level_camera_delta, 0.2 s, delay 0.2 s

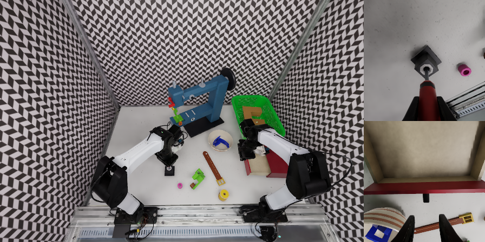R 314 798 392, -6 100 2, -5 2 -100, 36. L -86 762 338, -1 100 -1, 76 0 -65, 22. Camera 884, -1 78 63, 100 2 0

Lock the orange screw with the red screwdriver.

R500500500500500500501 L501517501500500499478
